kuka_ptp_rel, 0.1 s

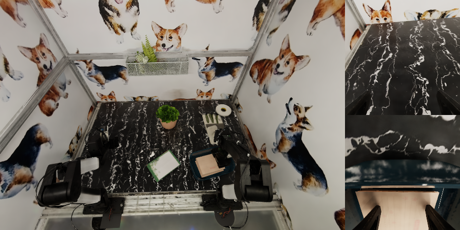R joints -6 79 42 -52 1 71, 205 -327 34, 0 -3 -100, -97 -25 1, 65. L joints 7 82 21 35 4 7, 371 344 85, 89 5 -45, 2 -100 -8, 93. Camera -128 -49 884, 64 -1 -77, -3 -100 -1

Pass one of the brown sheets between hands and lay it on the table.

R: PTP_REL {A1 -0.16, A2 0.55, A3 -0.79, A4 1.09, A5 -0.02, A6 0.02}
R: GRIP(65.3)
